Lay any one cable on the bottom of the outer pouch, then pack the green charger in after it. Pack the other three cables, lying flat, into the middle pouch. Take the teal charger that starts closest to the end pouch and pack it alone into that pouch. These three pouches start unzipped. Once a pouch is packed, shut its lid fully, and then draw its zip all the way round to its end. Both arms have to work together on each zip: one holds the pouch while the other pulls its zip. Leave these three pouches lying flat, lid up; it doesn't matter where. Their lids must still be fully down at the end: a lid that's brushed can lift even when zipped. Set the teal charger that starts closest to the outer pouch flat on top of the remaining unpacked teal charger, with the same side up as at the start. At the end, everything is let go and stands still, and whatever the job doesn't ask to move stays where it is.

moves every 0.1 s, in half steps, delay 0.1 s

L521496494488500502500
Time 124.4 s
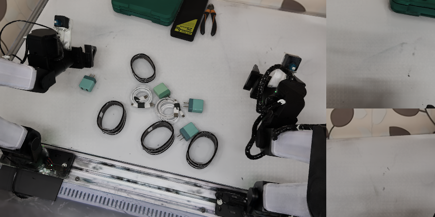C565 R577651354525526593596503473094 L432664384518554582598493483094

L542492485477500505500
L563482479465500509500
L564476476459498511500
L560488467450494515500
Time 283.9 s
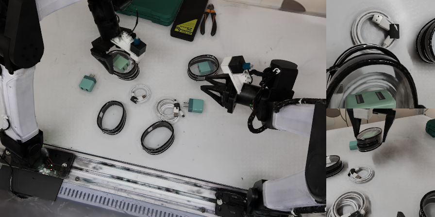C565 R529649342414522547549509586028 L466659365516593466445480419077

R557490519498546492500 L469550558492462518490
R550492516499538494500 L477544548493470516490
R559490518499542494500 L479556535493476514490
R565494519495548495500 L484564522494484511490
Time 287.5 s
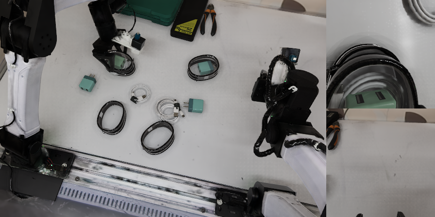C565 R572646349513541590599500485028 L461673374515593465465472411077

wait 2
R500504498
R500504498
R500504498
R498504498
R498504498
L500500500500500500514
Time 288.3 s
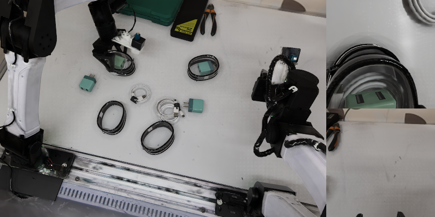C565 R572646349513541590599500485028 L461673374515593465465472411077

R500504498 L500500500500500500514
R500504498 L502498500500500500510
L504496499
L504496499
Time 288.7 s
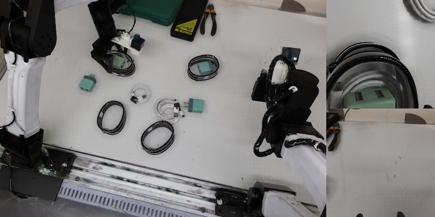C565 R572646349513541590599500485028 L461673374514593465464472411089

R500504498 L504496499
L504486497
L503474493
L501454494
L501436494
L507414484
L513402473
L521404444500496502500
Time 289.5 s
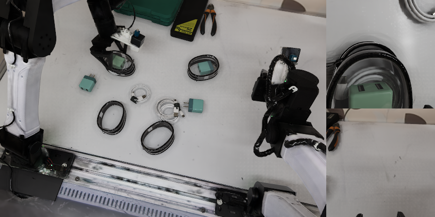C565 R572646349513541590599500486028 L461669374514593466464473411089

L531412424500494502500
L538424408501492504500
L526448427498492502500
L524462432499488504500
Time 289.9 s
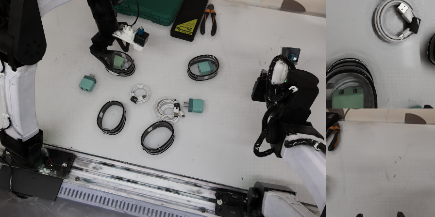C565 R572646349513541590599500486028 L467657364513594469464475410089

L528472427501484506500
L536472417505482505500
L536470437509486502500
L537472443513484501500
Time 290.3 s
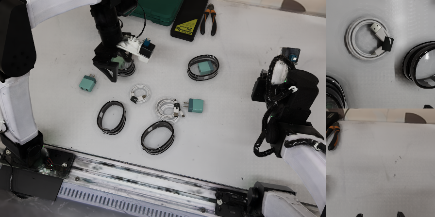C565 R572647349513541590599500486028 L469655353510595469469473409089

L537482441513482501500
L536490427511480506500
L533486444511484502500
L536484446513482501500
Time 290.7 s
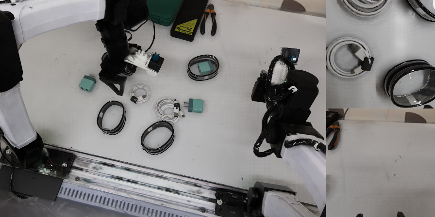C565 R572647349513542590599500486028 L474654343508596474473477407089

L535486444515478501500
L538488429515478505500
L533486444513482501500
L534486448513480501500
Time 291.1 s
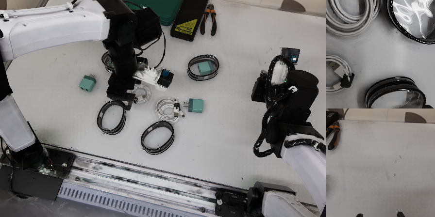C565 R572647349513542590599500486028 L480654330506598480478482404089

L531488444513476501500
L534488436515476503500
L531486442513482501500
L527486455510480500500
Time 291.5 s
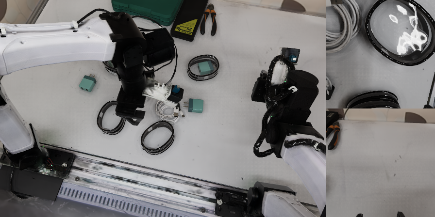C565 R572647349513542590599500486028 L484654322503599485484486402089

L521486465510480500500
L522486467510482500500
L522486467508486498500
L519486475507486496500
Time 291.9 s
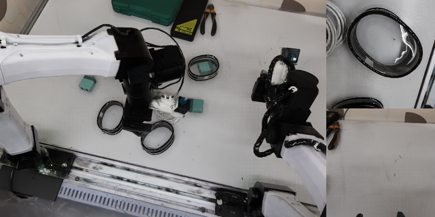C565 R572647349513542590599500486028 L487654315501599490490490401089

L519484482507488496500
L519484484507490494500
L519484484505492495500
L519484486505492495500
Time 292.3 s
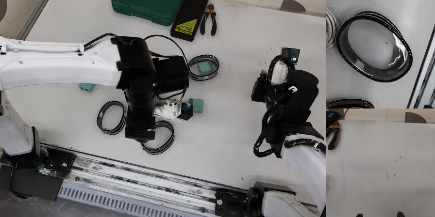C565 R572647349513542590599500486028 L488654311500600492494492401089

L521484485505492495500
L518484490505494495500
L515486495510488500500
L512488499515482503500
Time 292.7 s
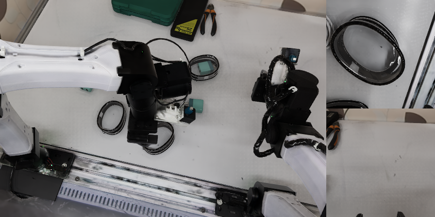C565 R572647349513542590599500486028 L489654310501600494496494400089

L510490500513484503500
L504494499509488504500
L500496502505492503500
L502494502502496502500
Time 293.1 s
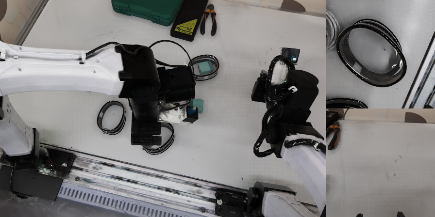C565 R572647349513542590599500486028 L490653310500600498502498400089

L504494499
L504494499
L504494497
L502496498
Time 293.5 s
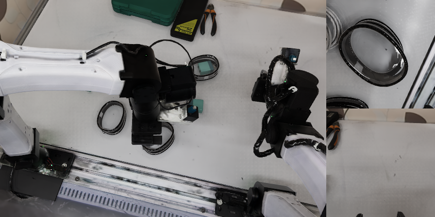C565 R572647349513542590599500486028 L491653310500600499503499400089

hold
hold
hold
L504512499500484500500
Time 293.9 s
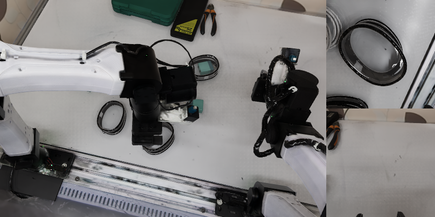C565 R572647349513542590599500486028 L491652310499600499503499400089

L508522500500466500500
L515530501500454500500
L516536501502446500500
L516540501502444498500
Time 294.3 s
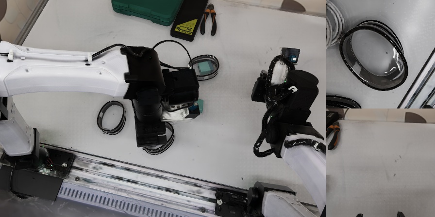C565 R572647349513542590599500486028 L492655310498600499520499402089

L516540501502442498500
L515542503502440498500
L517542503502440498500
L513546501502448498500
